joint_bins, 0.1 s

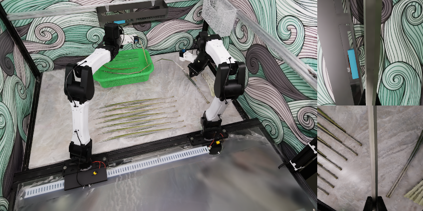R joints -7 79 74 -72 -13 -40, 274 -297 189, 25 20 -95, 57 -82 -2, 6. L joints -29 118 105 2 -16 92, 565 32 318, 96 -23 -18, -15 13 -98, 2. Camera -509 94 929, 63 -17 -75, -26 -97 0

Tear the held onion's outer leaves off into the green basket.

124 130 127 130 130 133 10 127 135 132 126 124 129 2
